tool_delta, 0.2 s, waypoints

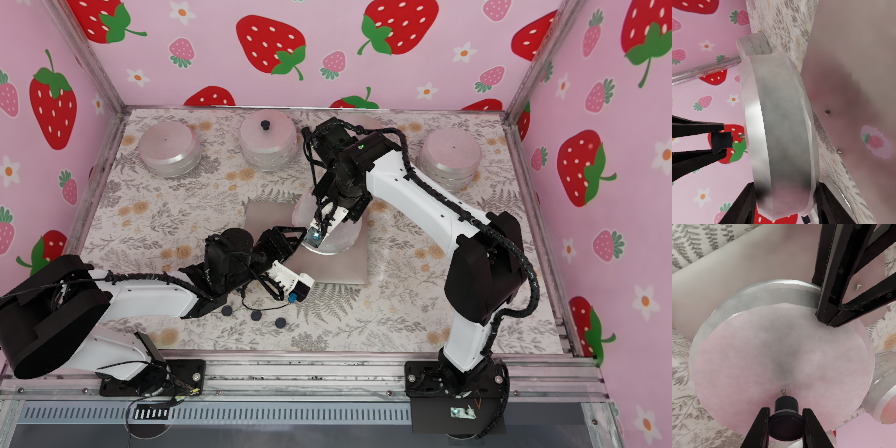R 5 726 451, -22 96 19, -84 -28 47, 23. L -68 769 410, 68 34 65, -41 91 -3, 42. Camera 891, 1 87 50, 100 -2 0

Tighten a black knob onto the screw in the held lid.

R501501497500500500493 L500499500500499500489
